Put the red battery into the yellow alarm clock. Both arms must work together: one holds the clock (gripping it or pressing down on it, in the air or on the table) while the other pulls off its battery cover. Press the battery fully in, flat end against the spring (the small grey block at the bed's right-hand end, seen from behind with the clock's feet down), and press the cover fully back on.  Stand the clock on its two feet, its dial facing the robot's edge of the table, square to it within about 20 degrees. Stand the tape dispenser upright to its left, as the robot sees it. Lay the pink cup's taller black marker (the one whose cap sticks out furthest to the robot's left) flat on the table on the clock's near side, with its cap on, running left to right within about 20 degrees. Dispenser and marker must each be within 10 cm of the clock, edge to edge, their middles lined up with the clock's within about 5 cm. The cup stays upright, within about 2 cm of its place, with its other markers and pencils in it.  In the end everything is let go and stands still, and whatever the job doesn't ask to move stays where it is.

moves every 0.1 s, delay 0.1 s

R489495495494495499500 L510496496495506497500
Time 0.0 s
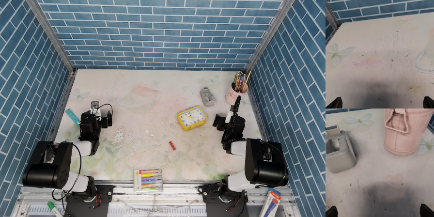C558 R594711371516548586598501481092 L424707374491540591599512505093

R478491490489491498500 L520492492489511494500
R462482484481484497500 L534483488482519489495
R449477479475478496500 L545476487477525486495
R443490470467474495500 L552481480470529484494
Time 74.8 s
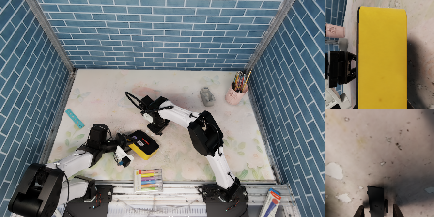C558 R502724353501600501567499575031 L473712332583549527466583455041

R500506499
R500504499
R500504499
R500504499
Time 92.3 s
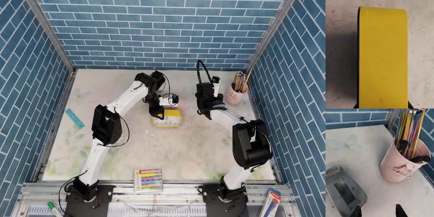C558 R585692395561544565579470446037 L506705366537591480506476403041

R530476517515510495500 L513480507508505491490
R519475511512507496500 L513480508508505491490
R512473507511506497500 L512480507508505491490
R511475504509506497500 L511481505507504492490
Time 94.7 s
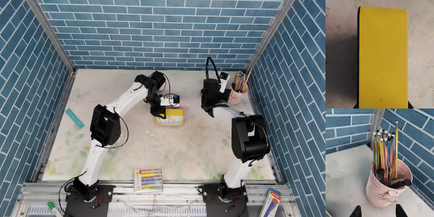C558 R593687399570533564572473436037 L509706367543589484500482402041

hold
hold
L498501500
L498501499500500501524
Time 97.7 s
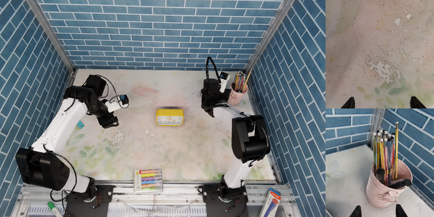C558 R593687399569533564572473436037 L446683347525596513553498415063

L435515473488483515500
L436515471487483515500
L436515470486484515500
L445513473487487514500
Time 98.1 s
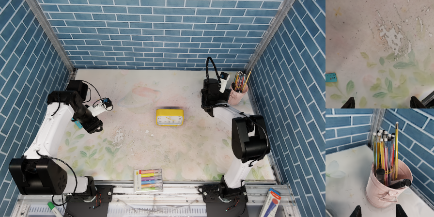C558 R593687399569533564572473436037 L427686341511599508570498429063

L453511476488490512500
L470508484491495509500
L483505489494498506500
L492504493495501504500
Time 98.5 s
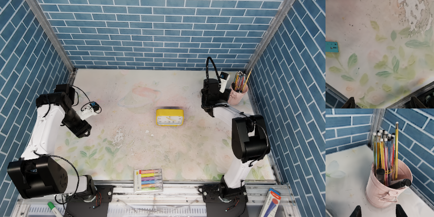C558 R593687399569533564572473436037 L416687336502600502577500436063

L494504494496501503500
L495504495496501502500
L496504496496501502500
L496504496496500501500
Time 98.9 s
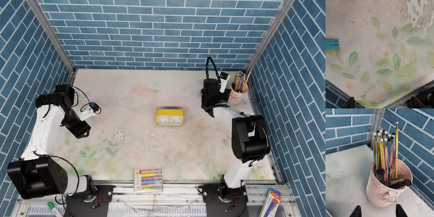C558 R593687399569533564572473436037 L415687336501600502576500435063

L497504497497500501500
L498503499
L499503500
L500503500
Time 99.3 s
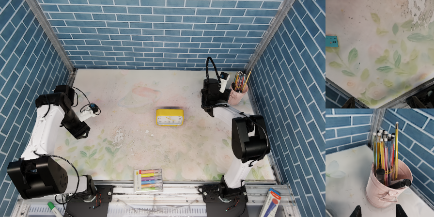C558 R593687399569533564572473436037 L415688335500600499576500435063

hold
hold
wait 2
R507502506500499500500
R514503512500498500500
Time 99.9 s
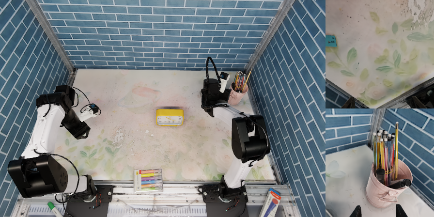C558 R593687399569533564572473436037 L415688335500600499576499435063

R520505518500497500500
R523507522501497500500
R515509520500497500500
R509513519499496500500
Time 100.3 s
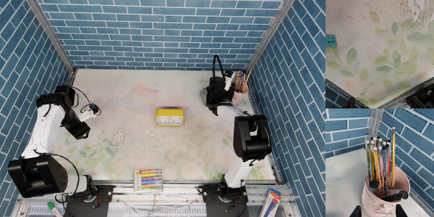C558 R600686403569532565573474436037 L415688335500600499576499435063

R507514518499496500500
R506512516
R508512514
R507512513
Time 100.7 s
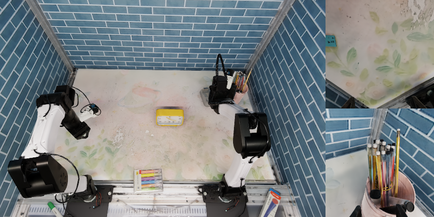C558 R602687406567533567574473439037 L415688335500600499576499435063

R507512513
R508513513
R508513512
R508513512
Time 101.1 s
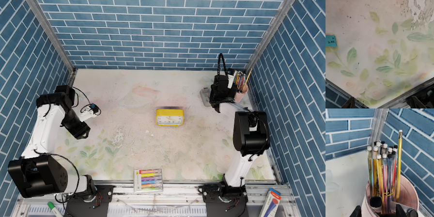C558 R604688408567533567574473439037 L415688335500600499576499435063

R506512511
R504511509
R503511507
R502510506
